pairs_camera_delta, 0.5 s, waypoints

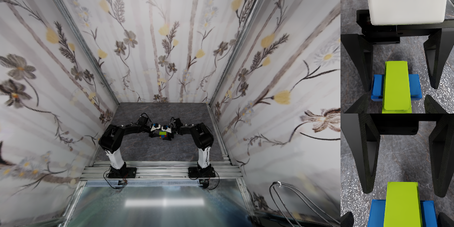R -60 198 930, -87 35 35, -4 -76 65, 90. L -99 177 915, 87 33 38, -2 78 -63, 62. Camera 900, 1 -63 -78

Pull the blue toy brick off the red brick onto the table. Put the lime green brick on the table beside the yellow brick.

R: position x=+0 y=-6 z=+4 rotation rx=+0.7 ry=+1.1 rz=+0.1 grip=+1 | L: position x=-2 y=+4 z=+5 rotation rx=-0.4 ry=-2.0 rz=-0.2 grip=-1
